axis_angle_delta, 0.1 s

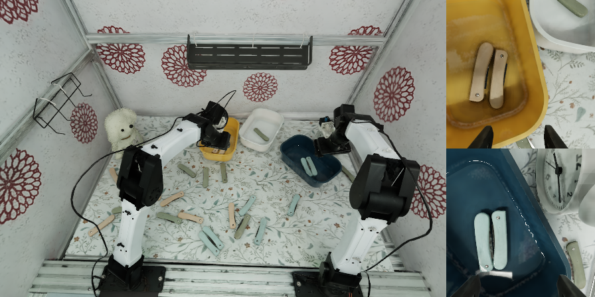R 441 -381 115, 29 -7 -95, 12 -99 11, 70. L 476 32 114, 39 -32 -86, -36 -92 18, 45. Camera -102 6 792, 63 3 -77, 3 -100 -1

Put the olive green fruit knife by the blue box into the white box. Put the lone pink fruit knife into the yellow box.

right position: -1.4 -1.9 -0.2; rotation: 0.27 -0.10 0.96 5.1; gripper: 6.9
left position: -4.0 -0.3 0.6; rotation: 0.28 -0.17 0.95 5.7; gripper: 4.6
